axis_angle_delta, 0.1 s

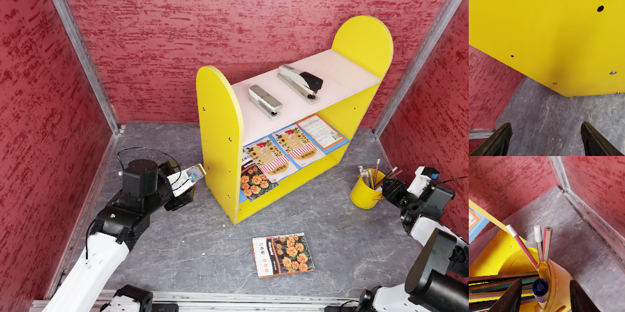R 368 -462 133, 88 -6 -46, -29 -85 -44, 46. L 298 192 258, 79 -40 -47, -61 -52 -60, 67. Camera -133 64 871, 64 -1 -77, 1 -100 2

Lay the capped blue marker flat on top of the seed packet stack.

right position: 0.7 -0.2 0.3; rotation: -0.30 -0.69 -0.66 1.5; gripper: 4.6
left position: 0.0 0.0 0.0; gripper: 6.8
